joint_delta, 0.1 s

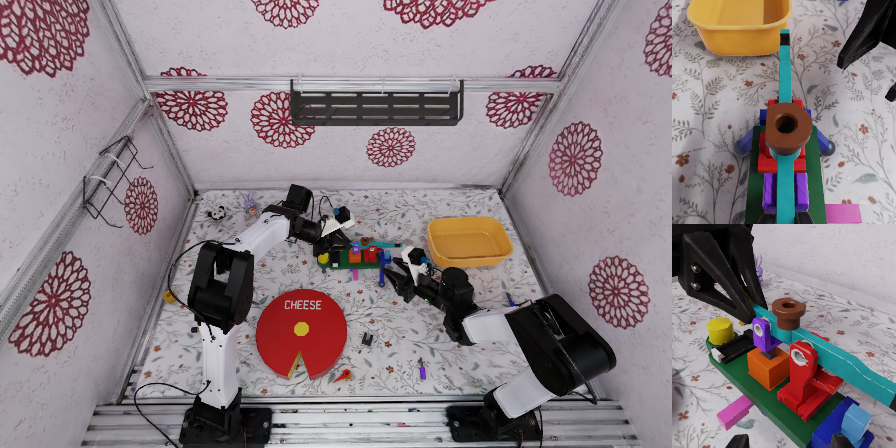R joints 21 92 23 58 -24 -4, 345 -95 132, 69 70 -17, 71 -70 0, 39. L joints -18 120 93 -35 54 54, 412 24 142, 1 -86 -51, -100 -2 1, 8. Camera -129 61 885, 64 -1 -77, -1 -100 0

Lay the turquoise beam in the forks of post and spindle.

R500500500500500500501 L500498486514497499492
